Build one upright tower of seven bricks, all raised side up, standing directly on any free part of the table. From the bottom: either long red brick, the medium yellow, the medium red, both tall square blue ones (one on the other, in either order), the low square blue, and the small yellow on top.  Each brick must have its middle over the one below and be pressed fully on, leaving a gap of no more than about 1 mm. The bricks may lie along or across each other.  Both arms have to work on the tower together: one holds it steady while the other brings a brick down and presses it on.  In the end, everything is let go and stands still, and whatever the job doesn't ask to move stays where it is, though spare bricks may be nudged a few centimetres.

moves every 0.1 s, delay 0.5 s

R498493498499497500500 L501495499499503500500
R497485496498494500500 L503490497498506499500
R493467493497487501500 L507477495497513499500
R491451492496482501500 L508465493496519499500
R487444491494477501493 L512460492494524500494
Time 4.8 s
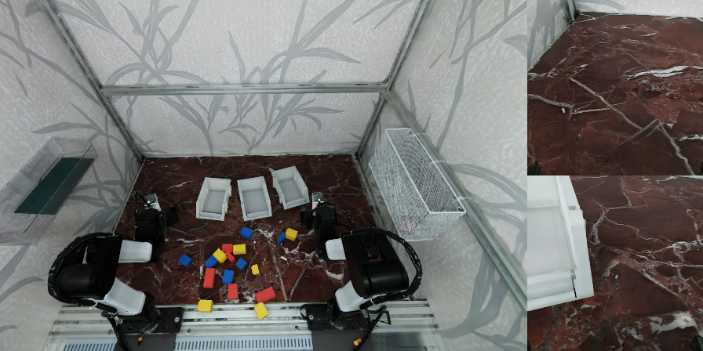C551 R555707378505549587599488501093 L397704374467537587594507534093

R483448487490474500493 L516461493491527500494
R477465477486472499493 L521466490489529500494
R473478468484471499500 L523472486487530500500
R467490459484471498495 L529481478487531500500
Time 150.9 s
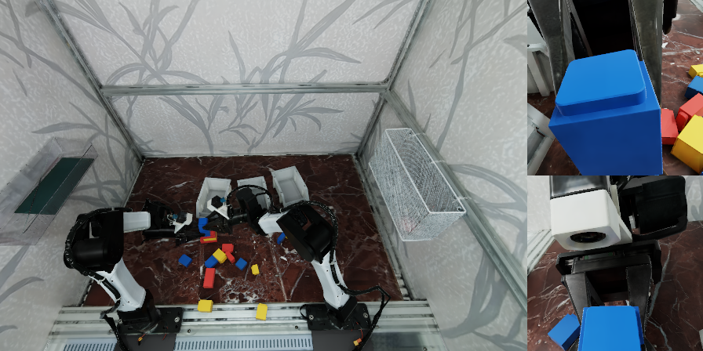C551 R447691348403521485488517598031 L447705348596526512512502401031

R508538497503504489490
R509541496499505486490
R510544495495506482490
R510543495493506483490
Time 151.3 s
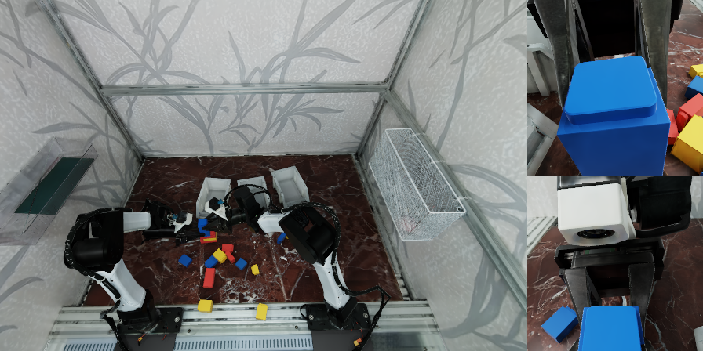C551 R446692348404526486488509599031 L447705348596526512513501401031

R510542495493506484490
R510542496492505485490
R510542495492505485490
R508532497494504489490
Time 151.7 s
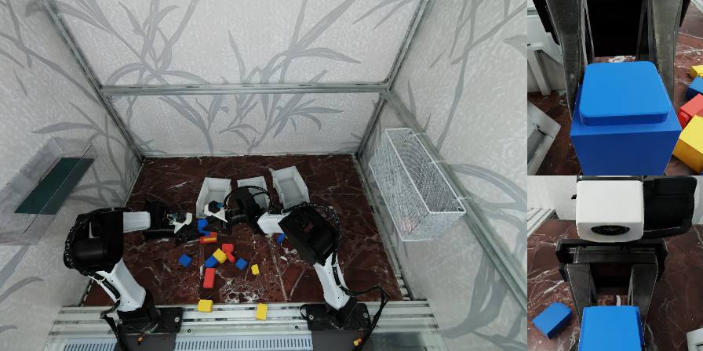C551 R446692348404527488488501599031 L447705348596526513513501401031

R505523498496503494490
R502511500498502497490
R500500502499502499490
hold
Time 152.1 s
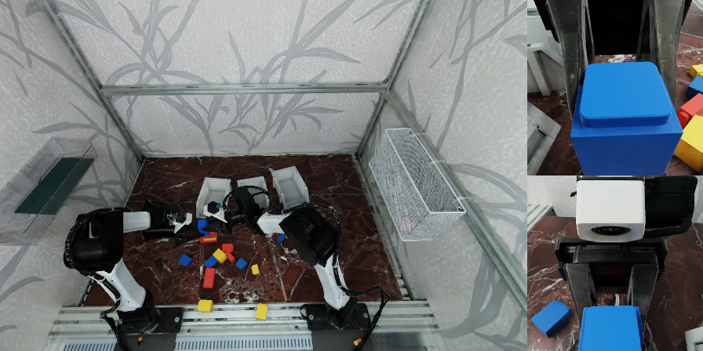C551 R446692347405528489489500599031 L447705348596526513513502401031

R500501502
R500501502
R500501502
R500501502
R500501502
hold
R500501502
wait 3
R500501501500501499520
R500501501500500499520
R501499500500500500518
R501490503503499503500
R505479505504499505500
R509470506504499505500
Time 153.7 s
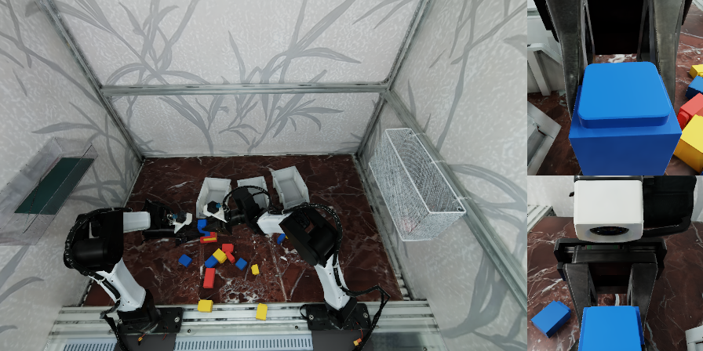C551 R446692347405529489489501599031 L447705348596526513513502401031

R516466508506503503500
R521463508507506501500
R528471511507512497500 L500500499499500500521
R531484514506516493500 L500500499499500500521
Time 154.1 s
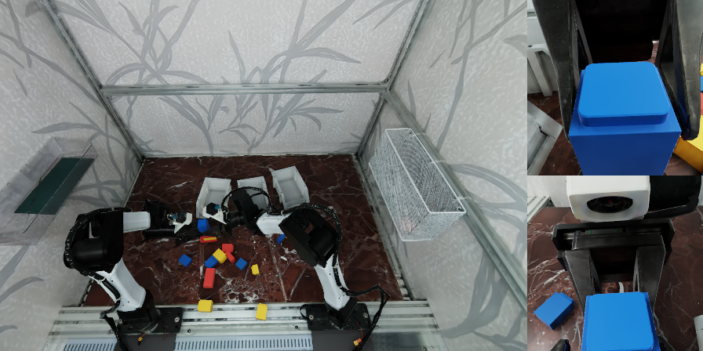C551 R446696346407534489491505599049 L447704348596526513513503401031

R531495513505519489500 L500499499499500500519
R529500513504520488500 L500498498
R527499511503521488500 L500492498
R525498510503522488500 L500486499
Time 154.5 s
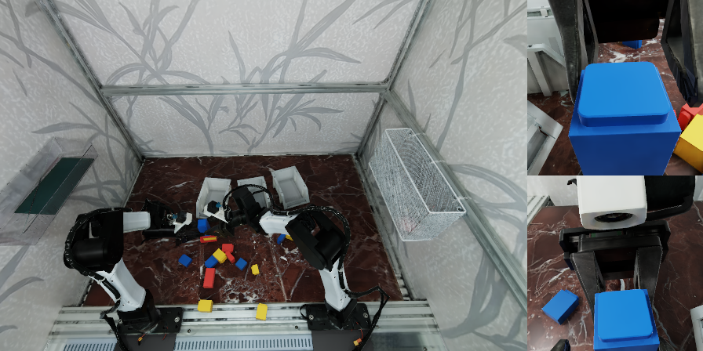C551 R450691346407537493494506600049 L447704348596526513513503401031

R522497507501522489500 L500478500
R519496504500522489500 L500475500
R519497504498523490500 L500478498
R519498504497523490500 L500484497
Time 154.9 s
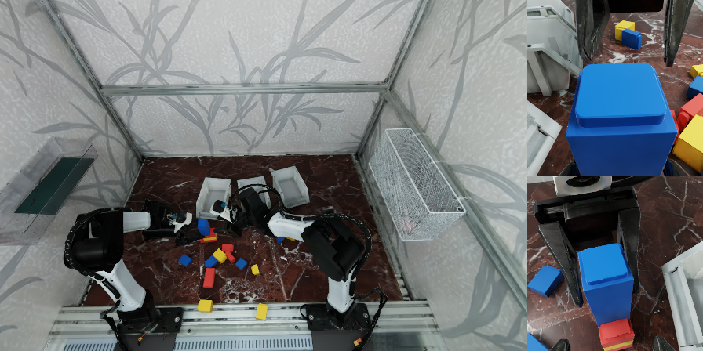C551 R459693348414551509513504599049 L447704348596526513513501401050

R518498503496524490500 L500491496
R516496502496524491500 L500496497
R513492502495524492500 L500498498
R509486504496525494500 L500498499
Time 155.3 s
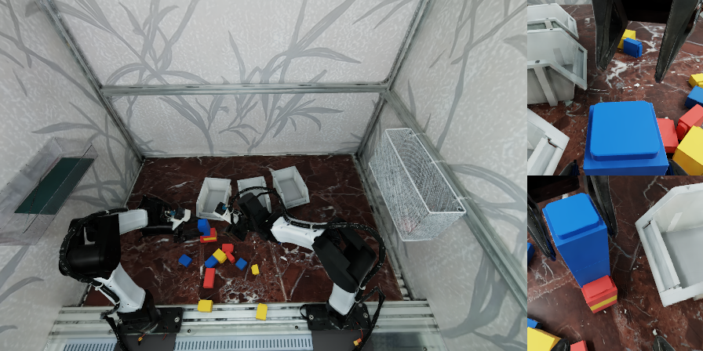C551 R466696348428565524533501594049 L447698349596526513513504401050

R507484504495525496500 L500498500
R507488502494525496500
R508494499492525495500
R508499497491525494500
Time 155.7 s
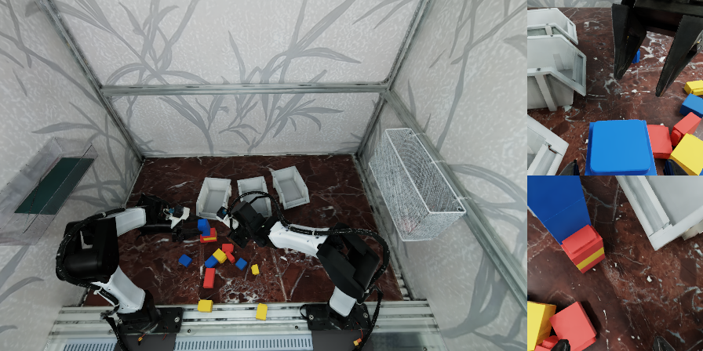C551 R472702345448579532552500585049 L447695348596527513513501401050

R507504496489525494500
R507506494488526494500
R506505494487526495495
R505504493487526496495
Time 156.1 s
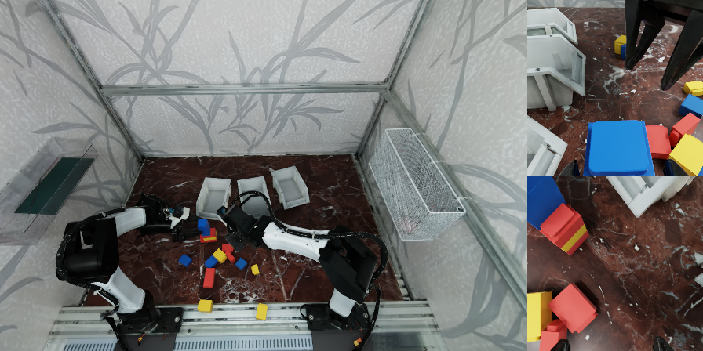C551 R475700342464586536569498573049 L447695348596527513513501401050

R505504492486525497500
R505505490486525497500
R504505489485525498500
R502506487484524499500
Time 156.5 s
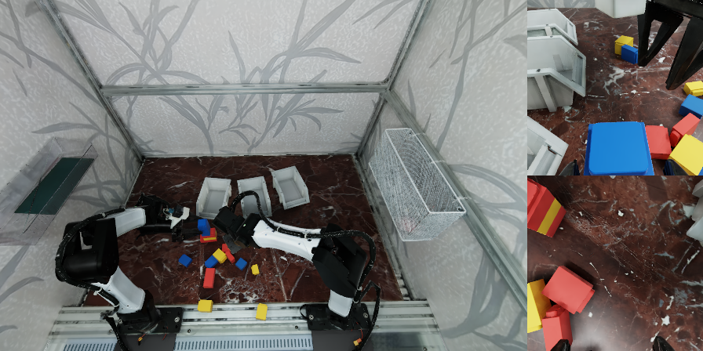C551 R477702339481593532583498556049 L447695348596527513513501401050

R501506486483524500500
R500507486482524501500
R500506487482524502500
R499506487482525503500
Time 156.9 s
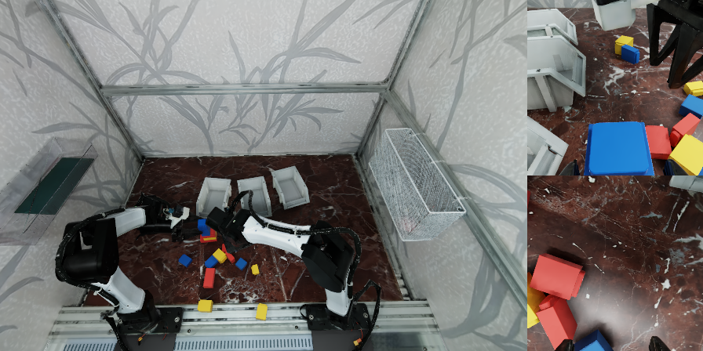C551 R480703336495597523594497535045 L447695348596527513513502401050

R499505488481525503495
R499505490481525504495
R498505491481525505500
R497505490481525506500
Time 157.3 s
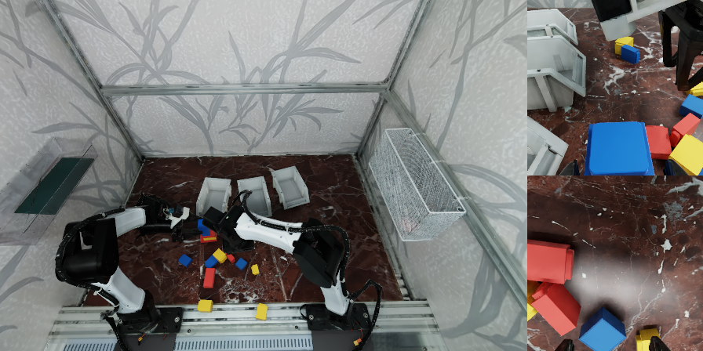C551 R481704332502600509599497514045 L447695348596527513513502401050

R496504490482524507500
R496505491482524508500
R497506491481524508500
R497506492481524509500
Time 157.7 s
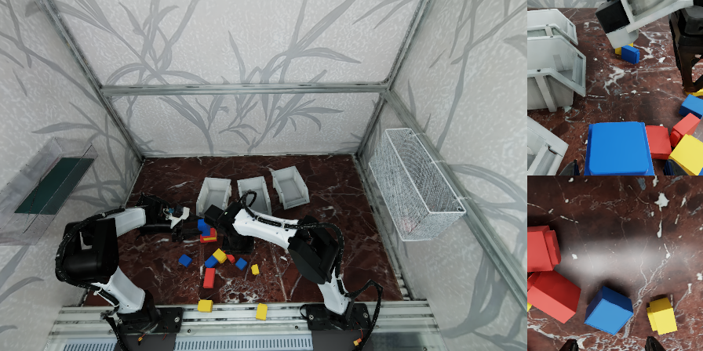C551 R482706328502600493600497492041 L447695348596527513513502401050

R494505495485520510500
R492505497488517510500
R491504499491514510500
R490503501493512511500
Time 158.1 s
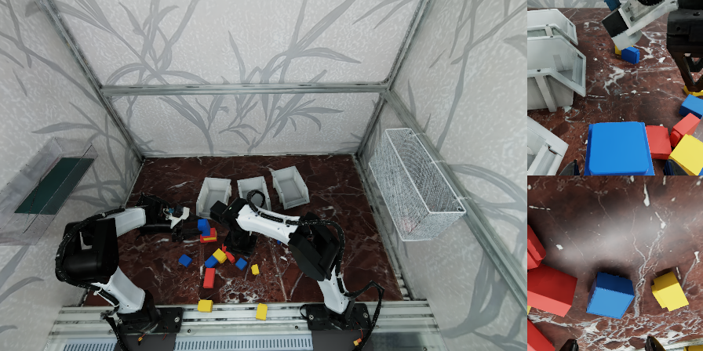C551 R483707325496598479596498471041 L447695348596527513513502401050

R491501502495510510500
R491497503497507509500
R491493504498505509500
R492492505499504508500
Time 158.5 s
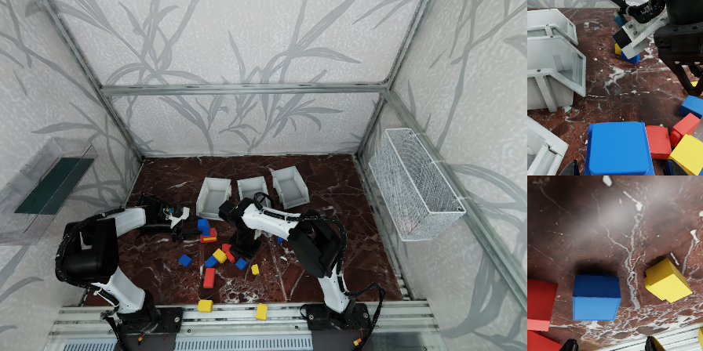C551 R484710323488594467589494454041 L447695348596527513513502401050

R494492504499503507500
R495493504499503506500
R496493504500502505500
R497496502500501504500
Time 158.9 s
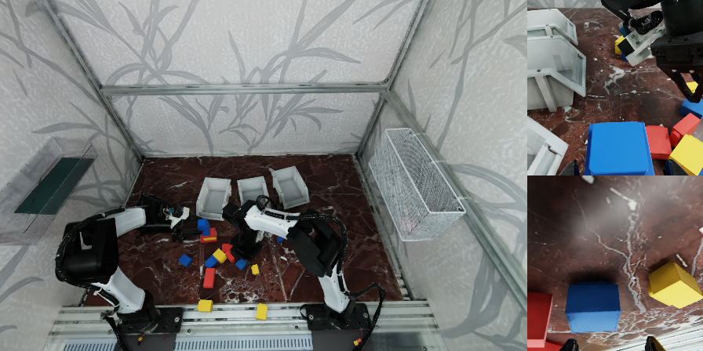C551 R483713322483591463585494447041 L447695348596527513513502401050

hold
hold
hold
hold
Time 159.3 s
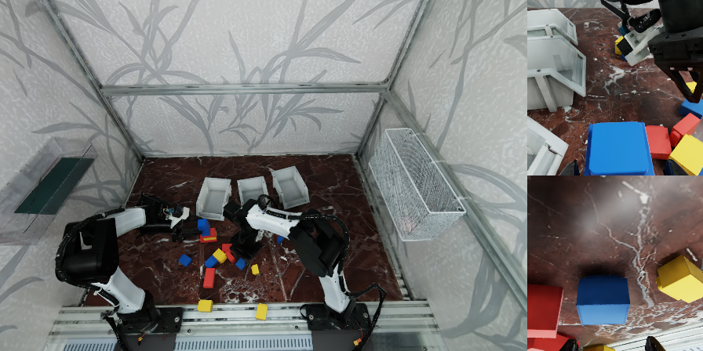C551 R482711323479591463584497445041 L447695348596527513513502401050

hold
hold
R501504501 L500500501
R502507501500501498500 L501500502
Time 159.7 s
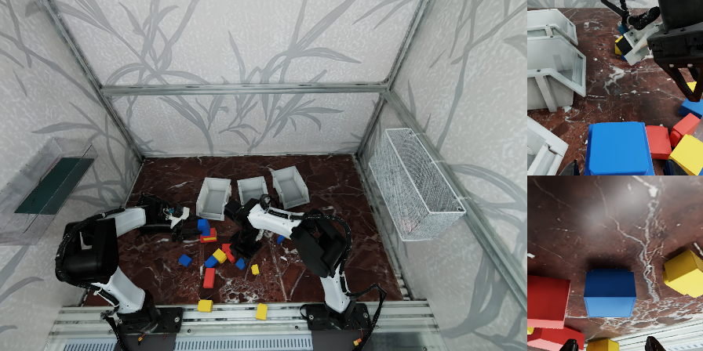C551 R481711323476590463583500445041 L447695348596527513513502401050

R501509501 L501500501500499500460
R501511500 L501500501500499500460
R501513500 L501501500500499500467
R501515500 L501502498500500500470
R501516501 L501503497499500500470
R500516501 L501503496499500500470
R501518500 L501502497
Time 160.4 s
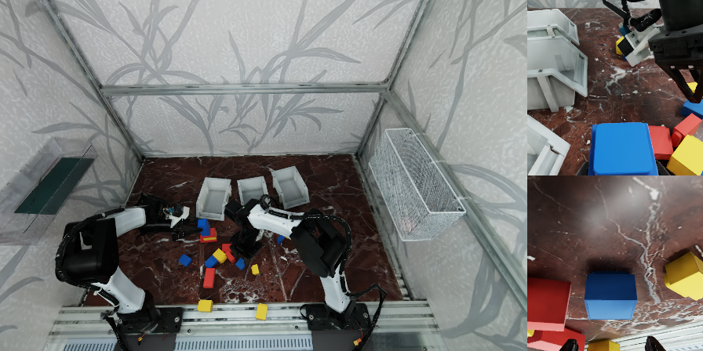C551 R481711323475590463583500444040 L447695349596526513513502401032

R501520500
R502521499499500497500
R502521500499500497500
R502521500
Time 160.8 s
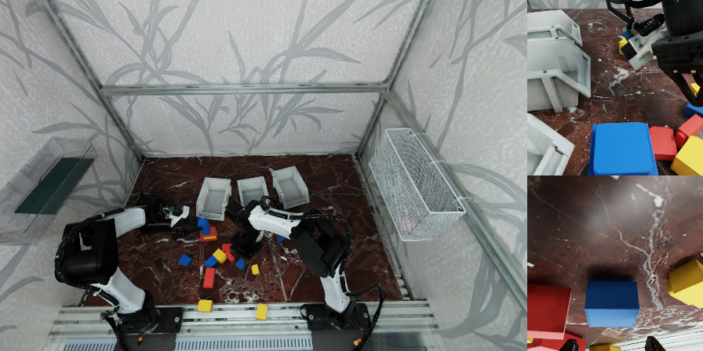C551 R481713323475590464583501444040 L447695349595526514514502401031

R501519500
R502517500499500497500
R502514500499500497500
R502513500499500497500
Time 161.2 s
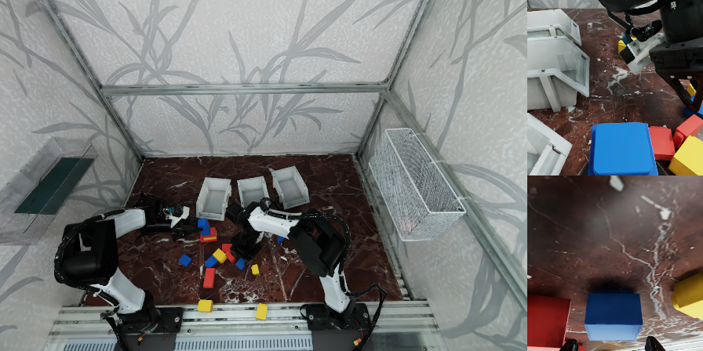C551 R481715323474590464583501444040 L447695349595526514514502401031

R503512499498500497500
R503512499498500497500
R503511499498500497500
R502506499
